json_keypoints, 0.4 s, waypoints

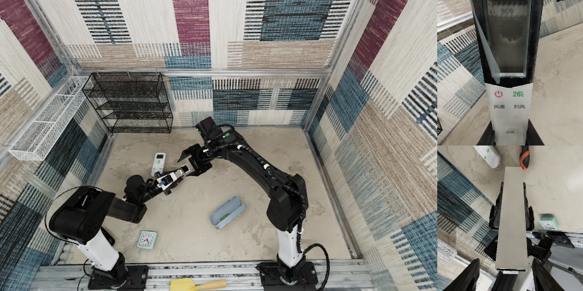R 316 63 244, -2 74 -68, -68 -51 -53, 57. L 352 106 141, 62 -78 -8, -69 -50 -51, 28. Camera -114 -61 890, 64 0 -77, -2 -100 -1
{"right": {"points": [318.6, -25.2, 324.5, 342.4, 82.6, 263.9, 290.3, 43.9, 223.1]}, "left": {"points": [277.8, 199.8, 150.5, 335.8, 94.3, 129.0, 369.0, 118.4, 153.6]}}

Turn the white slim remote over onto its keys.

{"right": {"points": [319.9, -22.4, 314.4, 342.9, 84.3, 251.8, 290.7, 45.7, 212.8]}, "left": {"points": [277.7, 199.8, 150.6, 339.9, 97.2, 132.2, 364.7, 115.1, 150.5]}}
